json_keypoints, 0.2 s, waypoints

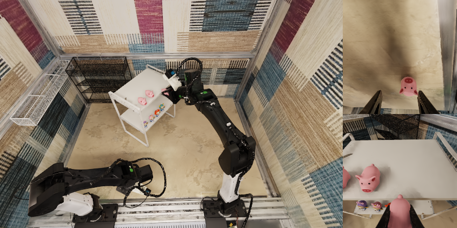R 465 -42 352, 54 73 -41, 80 -60 -3, 24. L 120 167 52, 20 27 -94, -91 41 -8, 48. Camera -117 -60 898, 63 -1 -78, -3 -100 -1
{"right": {"points": [400.7, -129.6, 402.2, 447.7, -28.4, 353.0, 482.9, -54.9, 351.9]}, "left": {"points": [95.9, 134.1, 164.7, 89.4, 181.0, 49.2, 151.5, 153.3, 54.6]}}

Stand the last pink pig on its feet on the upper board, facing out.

{"right": {"points": [402.6, -130.8, 410.5, 456.5, -32.3, 364.3, 485.5, -55.0, 364.4]}, "left": {"points": [91.7, 142.5, 160.5, 84.9, 199.7, 50.0, 145.2, 171.4, 51.8]}}
